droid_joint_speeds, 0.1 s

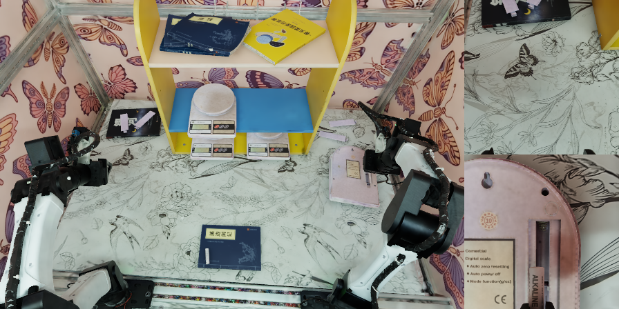R joints -22 108 79 -39 -5 -13, 410 -452 77, 38 -5 -92, -14 -99 0, 9. L joints 21 60 53 -41 14 16, 289 374 200, 69 0 -72, 1 -100 0, 60. Camera -98 -27 848, 57 4 -82, 6 -100 -1

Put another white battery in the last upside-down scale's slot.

[0.00, 0.06, -0.03, 0.13, 0.00, 0.03, 1.00, 0.00, 0.00, 0.00, 0.00, 0.00, 0.00, 0.35]
